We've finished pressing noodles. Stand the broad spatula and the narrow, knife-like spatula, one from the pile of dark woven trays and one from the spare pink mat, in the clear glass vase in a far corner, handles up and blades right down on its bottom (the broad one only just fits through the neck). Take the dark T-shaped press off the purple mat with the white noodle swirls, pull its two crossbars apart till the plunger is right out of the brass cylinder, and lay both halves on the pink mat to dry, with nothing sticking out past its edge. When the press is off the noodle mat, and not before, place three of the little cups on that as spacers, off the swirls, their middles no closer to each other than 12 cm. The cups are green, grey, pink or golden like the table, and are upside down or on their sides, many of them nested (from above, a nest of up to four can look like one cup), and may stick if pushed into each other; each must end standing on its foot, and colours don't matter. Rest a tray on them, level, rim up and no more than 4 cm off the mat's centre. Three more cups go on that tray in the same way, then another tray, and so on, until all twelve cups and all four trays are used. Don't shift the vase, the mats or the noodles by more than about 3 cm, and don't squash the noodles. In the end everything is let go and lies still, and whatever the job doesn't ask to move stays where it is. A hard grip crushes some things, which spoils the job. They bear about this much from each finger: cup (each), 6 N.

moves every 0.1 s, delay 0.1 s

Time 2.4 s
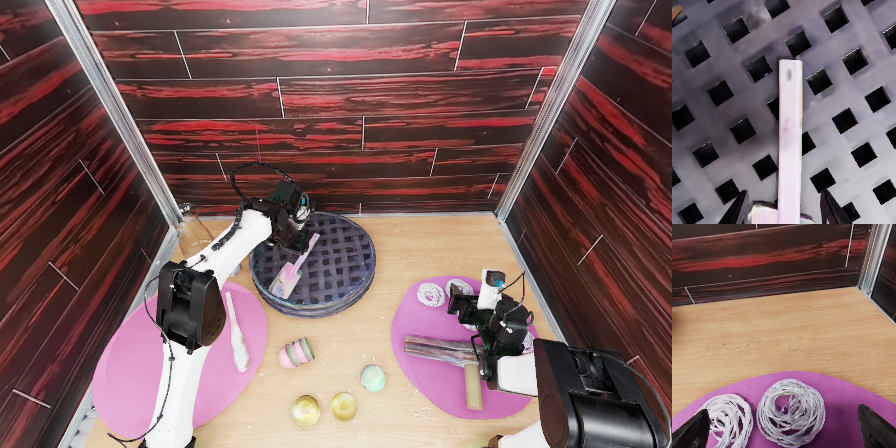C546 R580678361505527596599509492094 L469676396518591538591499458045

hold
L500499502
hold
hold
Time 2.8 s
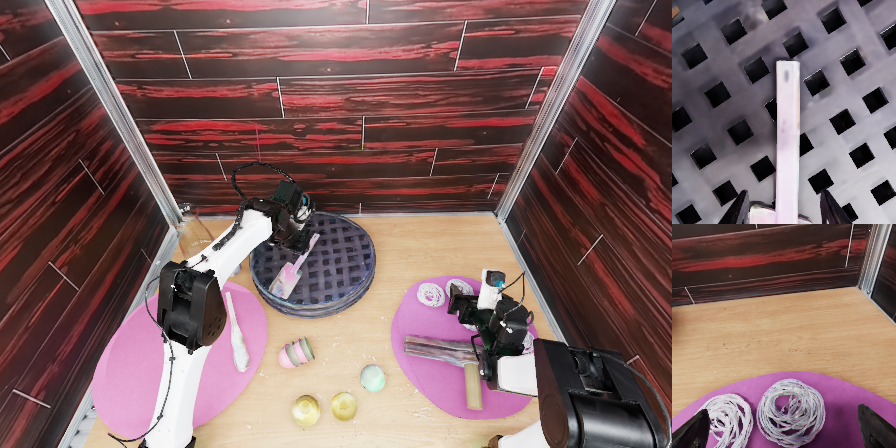C546 R580678361505527596599509492094 L469676397518590538591499458045

hold
hold
L500504502501500500492
L501507503501500500492
L502516504501500500495
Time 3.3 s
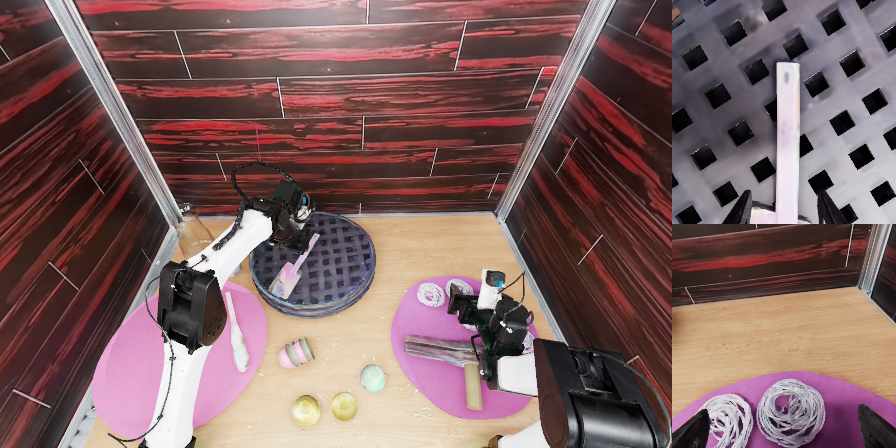C546 R580678361505527596599509492094 L469675397519590539591499458038

L503526504
L503533503
L503533503
L502525503
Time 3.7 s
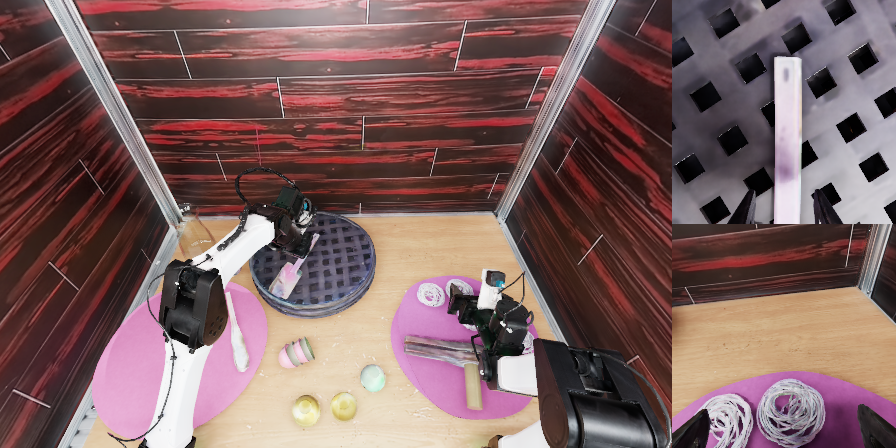C546 R580678361505527596599509492094 L470684397518591537591499458037

L501518503
L501512503502500500500
L500510501
L499510498
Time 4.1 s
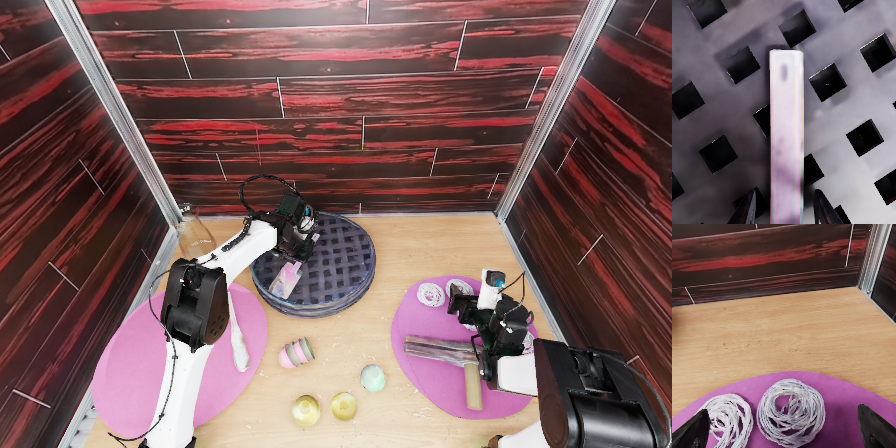C546 R580678361505527596599509492094 L470686398519590539591499458037

L499510497
L498510496
L498510495
L498510495
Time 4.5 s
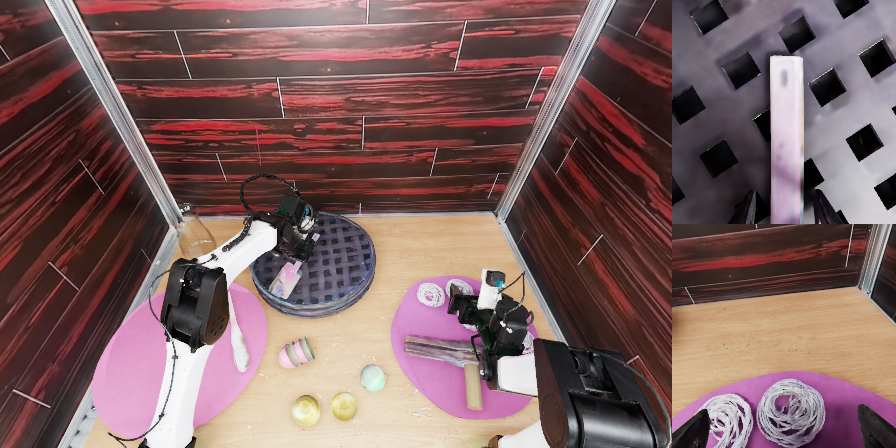C546 R580678361505527596599509492094 L470686399519589540591499458037

L498510495497499502500
L497510494497499502500
L497510494497499502500
L498510494497500501500
